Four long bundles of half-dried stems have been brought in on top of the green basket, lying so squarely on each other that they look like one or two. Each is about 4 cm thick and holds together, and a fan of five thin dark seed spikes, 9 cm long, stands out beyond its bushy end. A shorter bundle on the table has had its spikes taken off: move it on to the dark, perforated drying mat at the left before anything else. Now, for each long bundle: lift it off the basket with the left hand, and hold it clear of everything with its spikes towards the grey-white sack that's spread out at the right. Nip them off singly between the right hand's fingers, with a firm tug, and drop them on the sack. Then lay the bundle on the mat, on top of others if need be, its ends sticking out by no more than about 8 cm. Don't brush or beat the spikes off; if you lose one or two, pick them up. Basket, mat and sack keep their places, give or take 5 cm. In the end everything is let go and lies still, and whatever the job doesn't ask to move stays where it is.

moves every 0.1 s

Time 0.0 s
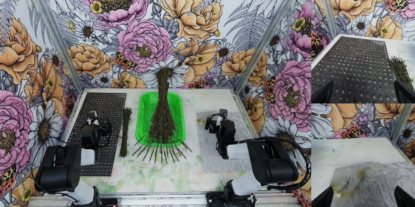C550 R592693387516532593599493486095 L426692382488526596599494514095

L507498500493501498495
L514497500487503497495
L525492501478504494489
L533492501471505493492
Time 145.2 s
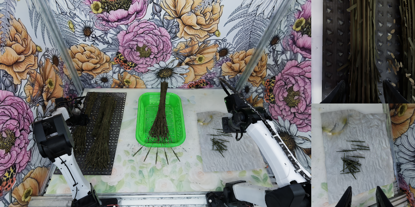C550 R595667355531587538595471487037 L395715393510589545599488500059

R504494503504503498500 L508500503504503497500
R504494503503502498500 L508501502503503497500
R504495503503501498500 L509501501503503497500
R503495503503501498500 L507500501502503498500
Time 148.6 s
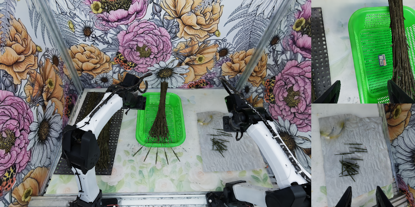C550 R596665355534585541594470483037 L483673391519586548598487485074

L554505508499489506500
L553501509501489506500
L551500508501489506500
L536502506501489506500
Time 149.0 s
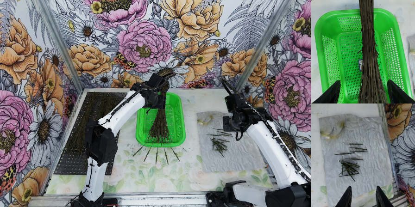C550 R596665355534585541594470483037 L507673392519585548598487485074

L523505505500490507500
L502507504500490507500
L490506506500490507500
L484506506501491507500
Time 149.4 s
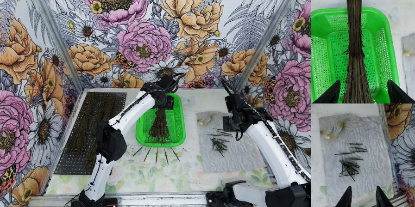C550 R596665355534585540594470483037 L514673391516586547599488488074

L486504507502492506500
L488504508502493505500
L488504508502494505500
L490504508502495505500
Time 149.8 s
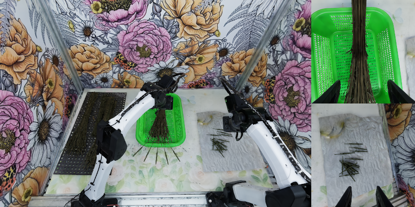C550 R596665355534585540594470483037 L512674392513587548599490491074

L492503507501496504500
L494501505501497502500
L496499502
L497498501
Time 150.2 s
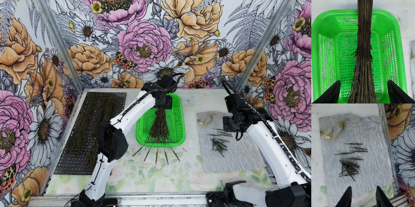C550 R596665355534585540594470483037 L511674393509586550600493494074

hold
hold
L501499498
L501499499
hold
hold
L501499499
hold
L501499499
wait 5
L502510503
L504520507
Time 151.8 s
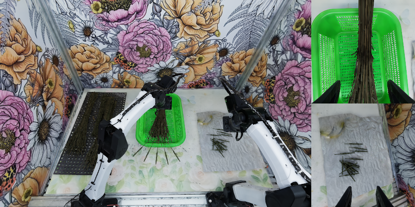C550 R596666355534585540594470483037 L511677393508587548600494494074

L505528511500501501495
L507528515501500500495
L507529516
L506536514
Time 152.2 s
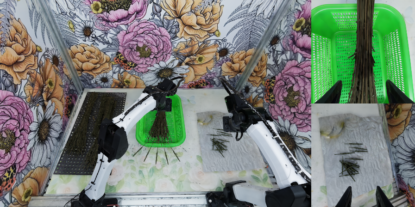C550 R596666355534585540594470483037 L512681395509587549600493494069

L504537511
L504532510
L504523510
L504519510
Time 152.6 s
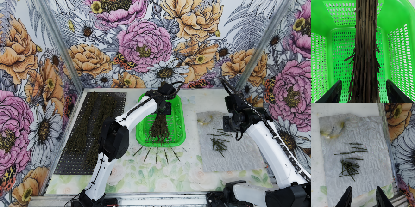C550 R596666355534585540594470483037 L512689396508587548600494494069

L503514509
L502514507
L501515506
L500515505
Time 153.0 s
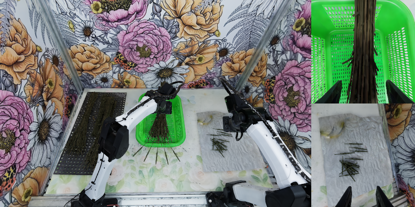C550 R596666355534585540594470483037 L513689397509586549600493494069

L500515504
L500515504
L500513503
L499508502
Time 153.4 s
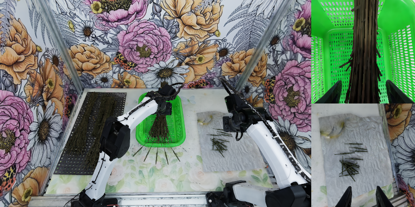C550 R596666355534585540594470483037 L513693397508587548600494494069

L499502501
L500498501
L500497501
L500497501
L500497500
L500497500
L500497500
L500497500
L500497500
L500497500
L500497501
L500497500
L500497500
L500497500
L500497500
L500497500
L500497500
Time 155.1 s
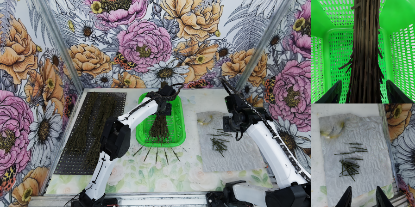C550 R596666355534585540594470483037 L512694397508587548600494494069

L500498500500500500460
L500498500500500500460
L500498500500500500460
L501498500500500500460
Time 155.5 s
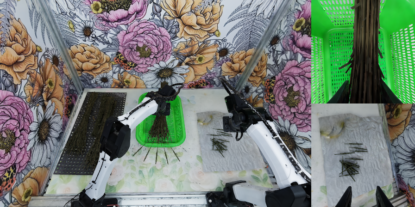C550 R596666355534585540594470483037 L512693397508587548600495494047

L501498500500500500460
L501499501500500500460
hold
L500502500
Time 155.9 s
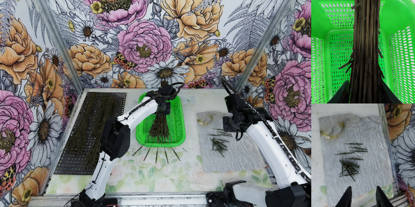C550 R596666355534585540594470483037 L513692398508587549600494494047

L500504499
L500503500
L500503500
L500503500
L500503500
L500503500
L500503500
L500503500
L500502500
hold
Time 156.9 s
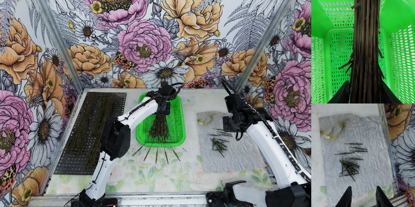C550 R596666355534585540594470483037 L513693398508587548600495494047

hold
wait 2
L499489498
L497477496500499500490
L495470495501493498490
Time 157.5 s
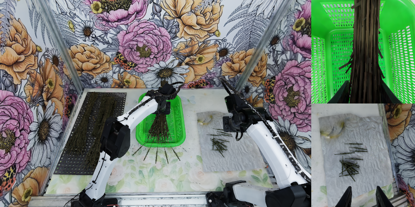C550 R596666355534585540594470483037 L512690398507587549600494495047

L493470494502487497490
L489477491501480496490
L486477490502475495490
L486475489504473493490
